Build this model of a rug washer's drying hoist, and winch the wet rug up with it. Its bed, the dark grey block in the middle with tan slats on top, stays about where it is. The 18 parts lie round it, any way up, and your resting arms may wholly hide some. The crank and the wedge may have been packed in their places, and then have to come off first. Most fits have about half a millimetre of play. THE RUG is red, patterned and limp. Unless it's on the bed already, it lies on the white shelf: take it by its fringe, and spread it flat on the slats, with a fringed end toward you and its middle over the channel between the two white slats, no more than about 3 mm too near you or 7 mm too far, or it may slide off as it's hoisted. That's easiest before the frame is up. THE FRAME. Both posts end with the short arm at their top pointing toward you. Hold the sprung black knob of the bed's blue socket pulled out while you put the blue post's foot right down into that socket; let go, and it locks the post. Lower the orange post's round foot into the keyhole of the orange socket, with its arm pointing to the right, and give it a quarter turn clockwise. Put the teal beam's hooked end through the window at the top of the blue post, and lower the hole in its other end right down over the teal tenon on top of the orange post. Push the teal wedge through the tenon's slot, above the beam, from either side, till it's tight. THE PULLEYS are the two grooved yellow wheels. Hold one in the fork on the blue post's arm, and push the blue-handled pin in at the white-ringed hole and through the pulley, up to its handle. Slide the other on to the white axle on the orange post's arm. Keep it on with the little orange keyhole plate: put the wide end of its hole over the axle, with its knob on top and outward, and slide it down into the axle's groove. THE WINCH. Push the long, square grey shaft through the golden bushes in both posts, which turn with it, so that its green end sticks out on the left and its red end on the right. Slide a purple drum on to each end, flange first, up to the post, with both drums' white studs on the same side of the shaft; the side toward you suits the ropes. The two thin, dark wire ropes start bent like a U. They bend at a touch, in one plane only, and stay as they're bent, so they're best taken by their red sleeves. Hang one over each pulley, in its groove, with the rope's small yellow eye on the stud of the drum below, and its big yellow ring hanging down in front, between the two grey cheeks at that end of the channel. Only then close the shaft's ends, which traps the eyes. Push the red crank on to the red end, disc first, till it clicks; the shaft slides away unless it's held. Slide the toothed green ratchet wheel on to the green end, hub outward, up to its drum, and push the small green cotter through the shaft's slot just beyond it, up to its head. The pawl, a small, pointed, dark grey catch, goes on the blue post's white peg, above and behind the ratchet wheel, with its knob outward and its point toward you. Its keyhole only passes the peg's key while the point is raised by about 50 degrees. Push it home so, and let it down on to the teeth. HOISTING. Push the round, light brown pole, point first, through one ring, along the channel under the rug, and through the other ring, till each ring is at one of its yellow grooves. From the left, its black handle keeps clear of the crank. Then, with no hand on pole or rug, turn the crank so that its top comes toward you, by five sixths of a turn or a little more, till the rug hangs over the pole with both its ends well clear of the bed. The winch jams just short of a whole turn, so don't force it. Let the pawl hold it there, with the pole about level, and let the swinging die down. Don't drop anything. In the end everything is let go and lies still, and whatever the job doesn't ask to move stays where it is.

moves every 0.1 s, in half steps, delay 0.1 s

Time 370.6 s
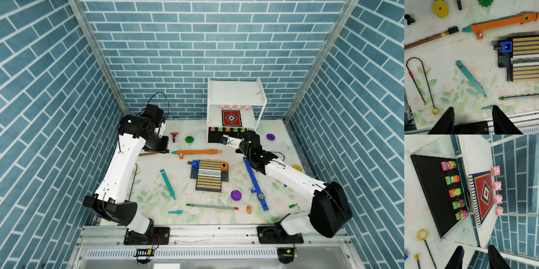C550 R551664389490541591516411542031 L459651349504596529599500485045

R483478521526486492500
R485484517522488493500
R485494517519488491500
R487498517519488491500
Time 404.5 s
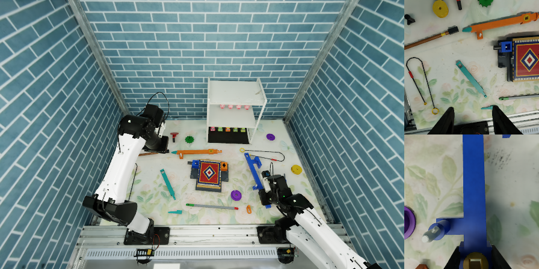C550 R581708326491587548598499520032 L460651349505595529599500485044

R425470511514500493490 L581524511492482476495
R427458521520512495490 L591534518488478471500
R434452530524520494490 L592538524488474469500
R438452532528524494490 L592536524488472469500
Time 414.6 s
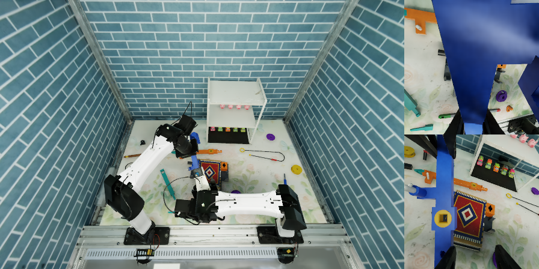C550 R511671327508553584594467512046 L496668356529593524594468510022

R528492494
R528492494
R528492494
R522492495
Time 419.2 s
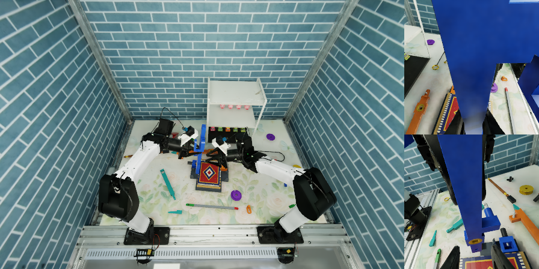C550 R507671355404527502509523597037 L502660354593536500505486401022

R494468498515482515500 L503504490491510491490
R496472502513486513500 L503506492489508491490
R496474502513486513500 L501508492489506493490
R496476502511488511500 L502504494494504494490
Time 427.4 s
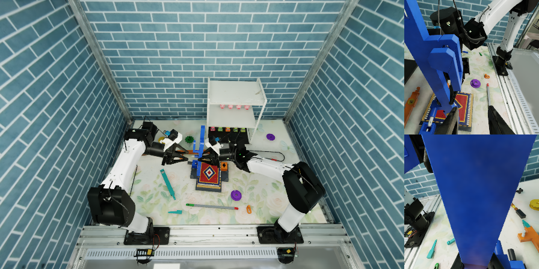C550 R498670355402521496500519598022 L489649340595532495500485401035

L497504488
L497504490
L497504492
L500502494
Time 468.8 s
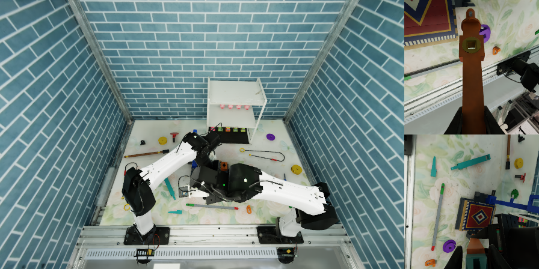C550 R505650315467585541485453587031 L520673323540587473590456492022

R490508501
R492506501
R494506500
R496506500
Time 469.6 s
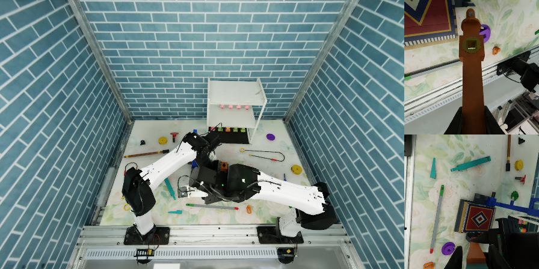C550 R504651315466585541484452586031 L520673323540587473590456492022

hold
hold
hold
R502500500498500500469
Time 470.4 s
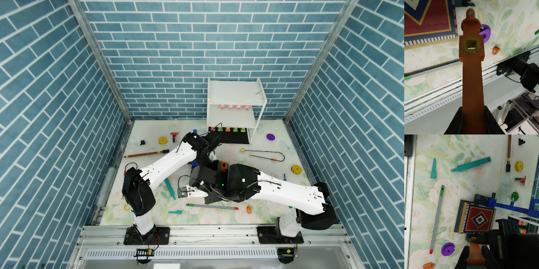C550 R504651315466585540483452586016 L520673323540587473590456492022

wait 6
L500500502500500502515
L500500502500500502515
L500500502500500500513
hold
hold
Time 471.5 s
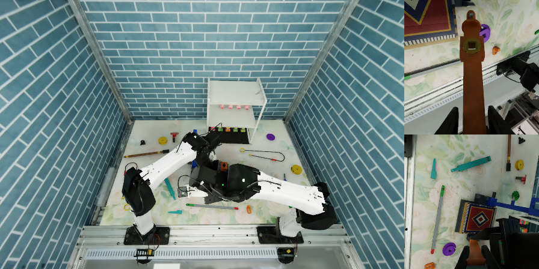C550 R504652315466585540485453587016 L520673323540587473590456492036

hold
L493482509
L485464513
L479452515
L471454516
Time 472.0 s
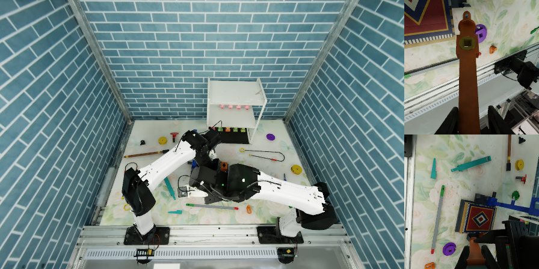C550 R504652315466585540485453587016 L520668323542587474589455492036

L477478510496502506500
L484500503494502506500
L490520499493502509500
L494524502493502509500
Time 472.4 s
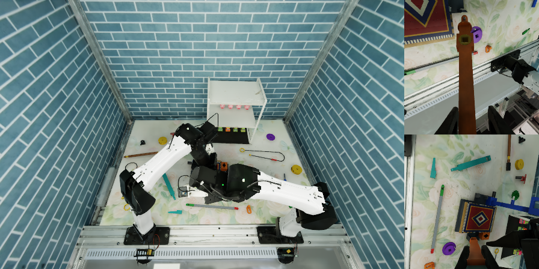C550 R504652315467585540485453587016 L517661325543587476588454491036

L496524504494502506500
L498524506494502506500
L498520506496502504500
L498512504
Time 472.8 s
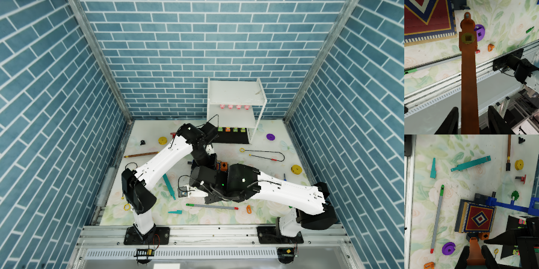C550 R504651315466585540484453587016 L517662325541587474589456491036

L496506502
L498504500
hold
hold
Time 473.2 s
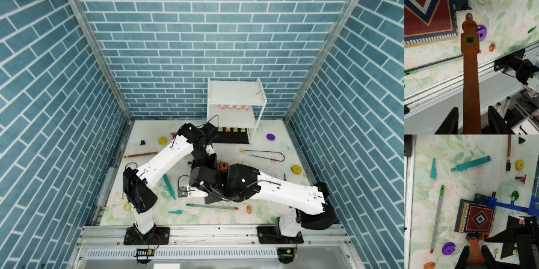C550 R504652315466585540484453587016 L517663325540588473589456491036

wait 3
R512492525494502506490
R525484550489504513490
R539474570485506519490
R535474550489502517490 L500500496
R528478534499502510490 L497496482
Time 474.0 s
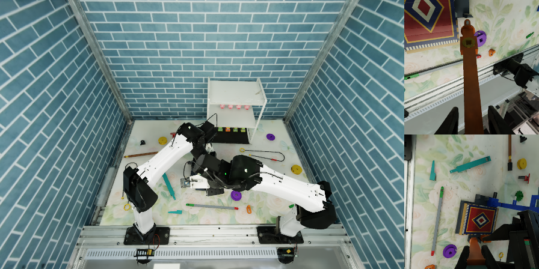C550 R505651320463587533488460591016 L517664329542587476589455493036

R520482529508504503490 L492496472494504504500
R518486529512506501490 L492496470492504507500
R518486531512506501490 L492496472494504504500
R520486531512508501490 L494496472494504504500
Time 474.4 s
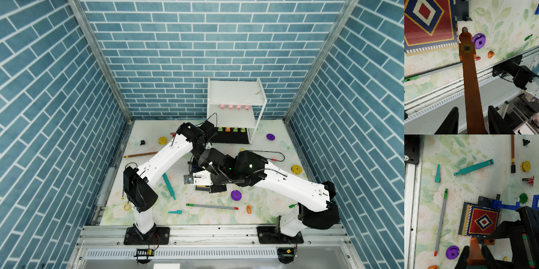C550 R506650320460587529487464592016 L517664329542588477589455493036

R520486533514508501490 L494496474494504504500
R520486533514508501490 L494496474494504504500
R532484522514508501490 L494496474494504504500
R541482513514508501490 L494496474494504504500
R549482507514508501490 L494496474494504504500
R540484505510508501490 L497494484
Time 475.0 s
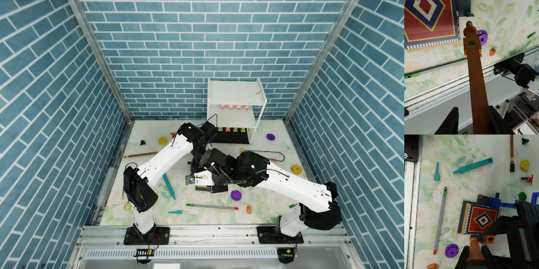C550 R508650320460587530487462592016 L516664327540588474590457493036

R532488500508506501490 L498494498
R530492498508506501490 L500494500
R532492498508506499490 L500494500
R532490496508506501490 L502494502
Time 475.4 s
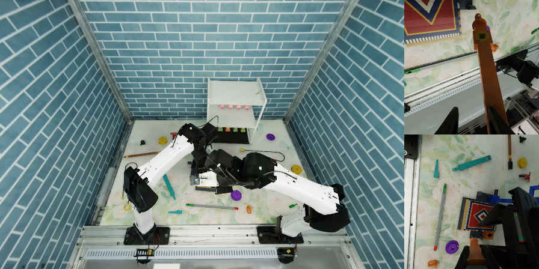C550 R512649319460586532488461591016 L516665325539588472590458493036

R530490494506506502490 L502494506
R530496492504506500490 L504494506504500496500
R525498488 L505494508504500496500
R521504491 L505494508506500496500
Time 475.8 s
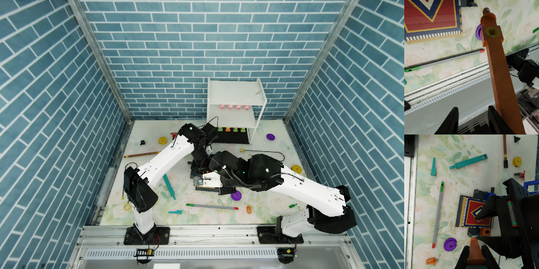C550 R514647319459584535490458590016 L516665325538588472591458493036

R520506493 L505494508506500496500
R518508493 L505494508504500496500
R518506493 L502498506
R518506493 L502500506
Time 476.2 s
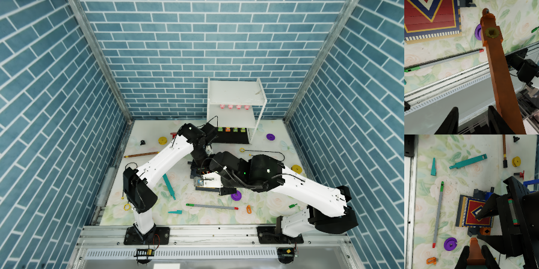C550 R514647319460584535490458590016 L516664325539588472590458492036

R516504493 L504500506
R510502495 L502500504
R504502498
hold
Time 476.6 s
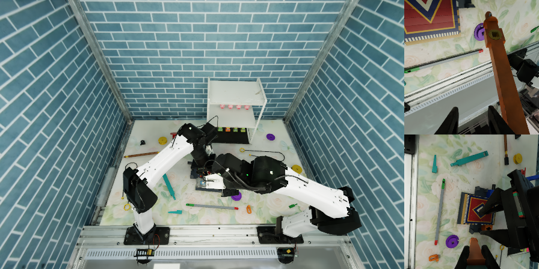C550 R517647318461585535491458590016 L516664325539588472590457492036

hold
hold
hold
hold
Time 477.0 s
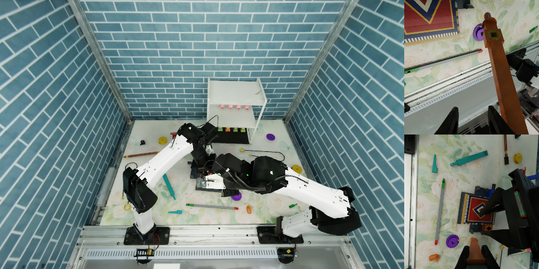C550 R517647318461585536491458590016 L516663325540588473590457492036

hold
L509476511505494490500
L517448521511490477500
L520444523512490475500
L520428527512484471500
L520416525512480467500
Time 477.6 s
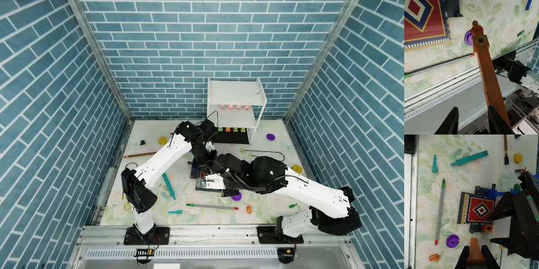C550 R517647318461585536491458590016 L519659328547585477586450491036

L515414521506474468500
L511420513500470468500
L504436502488466475500
L500450494481462479500
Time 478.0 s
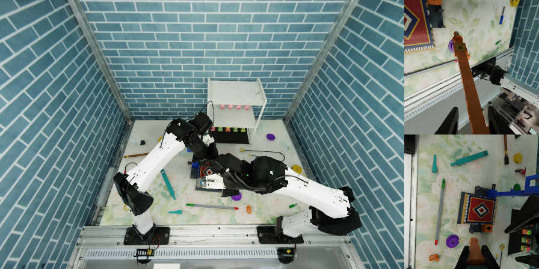C550 R517647318461585536491458590016 L521648331561578485579438499036

L495470486471460486500
L491484485465458490500
L489494489462458495500
L485500491462458497500
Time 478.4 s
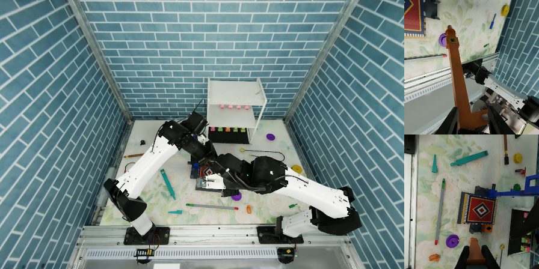C550 R517647318461585536491458590016 L521643329568572487573435520036

L485506493462458499500
L484510493462456501500
L482514495462456503500
L482518497462456505500
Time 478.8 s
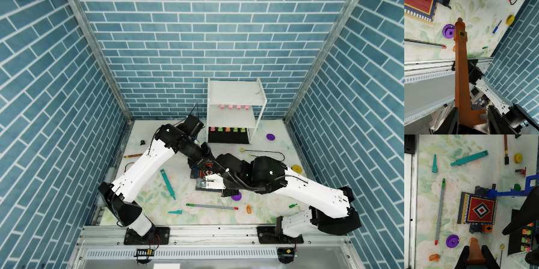C550 R517647318461585535491458590016 L519644328569571487568442545036

L482528499464458504500
L482536501466460504500
R508492528492502503490 L484540505474466502500
R514482555482504507490 L489540509482472497500
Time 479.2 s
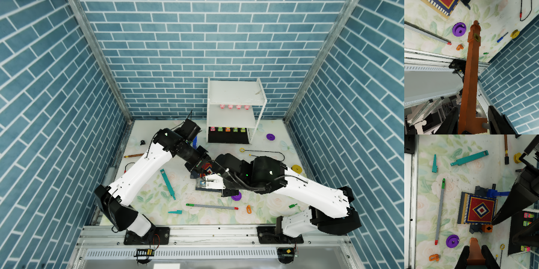C550 R517647318461585535491458590016 L516650328568572487560454565036

R519474577475504510490 L493538511490476495500
R519462577473502514490 L497544514495480492500
R516462563471496516490 L501550518501482490500
R516468553469492516490 L501552522505484488500
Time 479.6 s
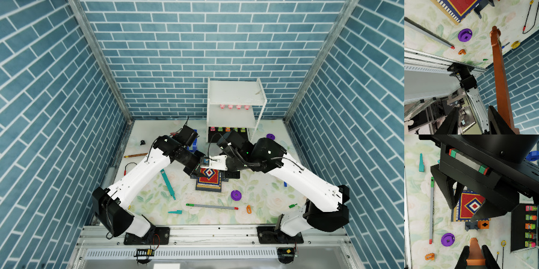C550 R520645333461587531500467594016 L515658329569571489553459574036

R517474551469492520490 L506560528513486483500
R519478551471492522490 L508564534519490481500
R519478549472490524490 L510568535523492478500
R515478551476490530490 L515566541526494476500
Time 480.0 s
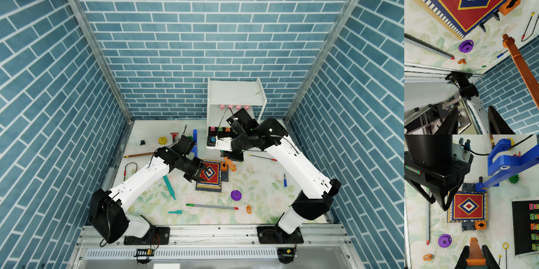C550 R525643346456587521506479598016 L514671331572569494548455575036

R515480551478490534490 L515564543530494476500
R513484543480490533490 L515556541532494476500
R504480526486490529490 L515532537529496478500
R497476520488488529490 L514522535527496478500
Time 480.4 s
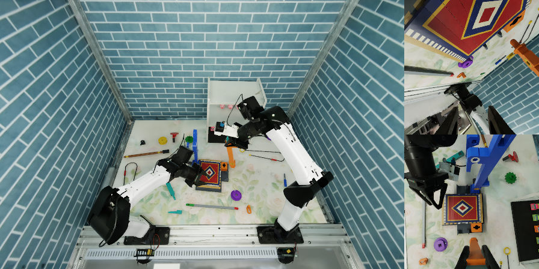C550 R530644359448584514510489599016 L514685334577564501544446572036

R497476514490490529490 L514520535523496480500
R499474516490492529490 L510530527517496485500
R503478516492494525490 L507532522513496489500
R497478512494494524490 L505524520511496489500
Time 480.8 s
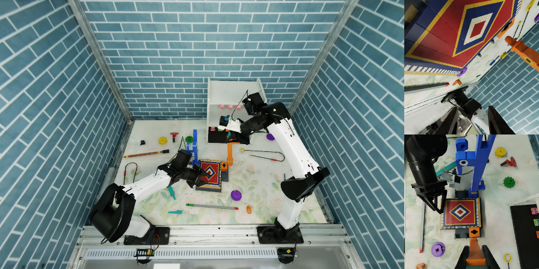C550 R531644364441580511510494599016 L516689337581558507539436566036

R494478504493492522490 L503518516509496489500
R494478502493494520490 L503518514507496491500
R494478506493494520490 L501518512507496491500
R496478506493494520490 L501520510506496494500
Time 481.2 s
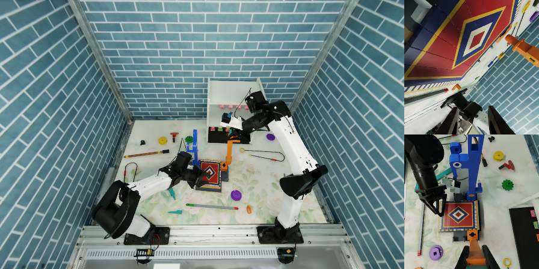C550 R532644367437577509510496599016 L516692338583555510537432563036

R498478504493496520490 L501520510506496494500
R498478496495496516490 L499516508504496496500
R495476492495494516490 L498510506
R493478490495494514490 L496506504
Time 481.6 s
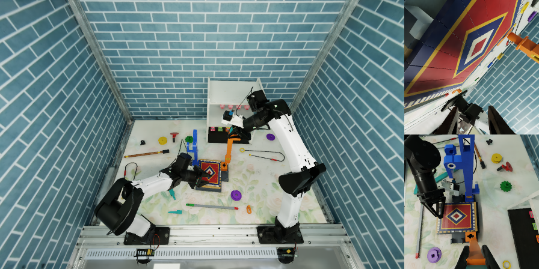C550 R532644369435576509510497599016 L517694339584553512536430561036

R493478490495494514490 L496506502
R495480488495496512490 L496508502
R495480488495496512490 L494508502
R495482488497496512490 L496508502
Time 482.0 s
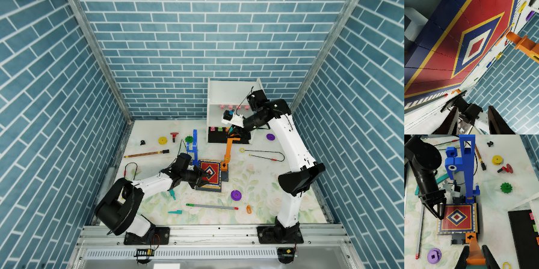C550 R532644369434575508509498600016 L517694339584552512535429561036

R495484490497496508490 L498506502
R495490492498498506490
R498494494
hold
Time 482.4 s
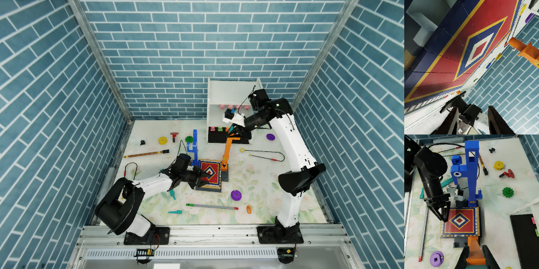C550 R531641368430572506508499600016 L516695340584552513534429562036

hold
hold
R500496502
R500494500
